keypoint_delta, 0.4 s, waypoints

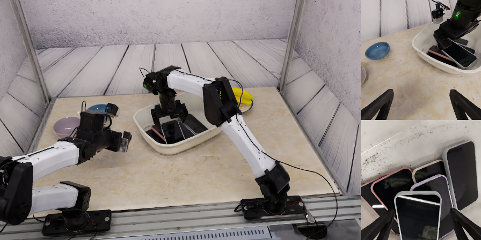R -42 793 1029, 9 97 21, 97 -13 22, 87. L -226 715 864, 27 48 84, 94 5 -33, 87. Camera 865, 0 60 80, 100 1 0

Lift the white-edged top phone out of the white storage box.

R498512498499502494508498496 L499500500501500498502500500
